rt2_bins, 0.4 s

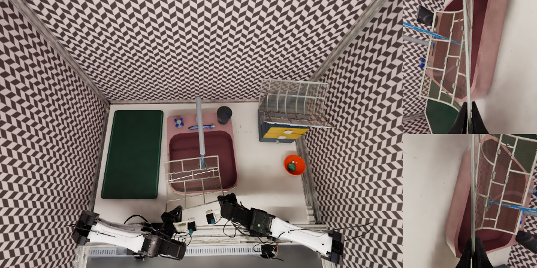R 138 -54 172, 45 46 -77, 75 28 60, 2. L 99 130 142, 76 -37 -54, -63 -23 -74, 5. Camera 89 27 1150, 35 0 -94, -1 -100 0

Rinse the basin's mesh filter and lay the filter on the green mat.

0 126 146 126 127 129 136 255 120 144 129 126 128 136 255
